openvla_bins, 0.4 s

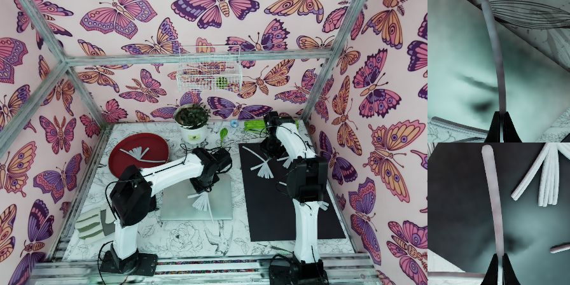R 264 69 972, 7 57 82, 73 53 -43, 4. L -43 184 878, -10 47 88, 84 -43 33, 4. Camera 881, -2 -62 -78

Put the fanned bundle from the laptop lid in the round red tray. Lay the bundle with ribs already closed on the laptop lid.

101 141 120 125 130 131 0 92 112 143 128 131 132 0
